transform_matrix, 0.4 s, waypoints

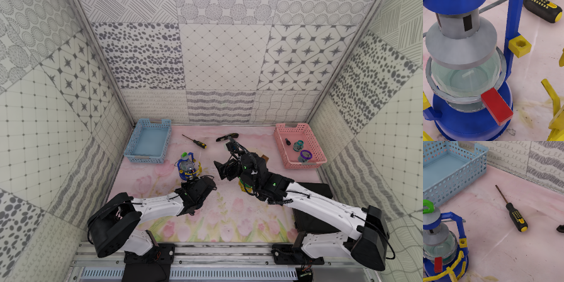R 298 2 271, 75 54 -38, 59 -81 0, 85. L 298 146 106, 85 17 -50, 20 -98 1, 4. Camera -112 59 886, 63 0 -77, 1 -100 1
right matrix: 0.304 0.585 0.752 0.298 0.224 -0.811 0.541 0.002 0.926 0.004 -0.378 0.271; gripper: 0.085
left matrix: 0.490 0.201 0.848 0.298 0.109 -0.980 0.169 0.146 0.865 0.010 -0.502 0.106; gripper: 0.004

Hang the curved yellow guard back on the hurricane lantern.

right matrix: 0.303 0.587 0.751 0.298 0.229 -0.809 0.541 0.002 0.925 0.008 -0.380 0.270
left matrix: 0.489 0.202 0.849 0.298 0.103 -0.979 0.174 0.148 0.866 0.002 -0.500 0.099; gripper: 0.000
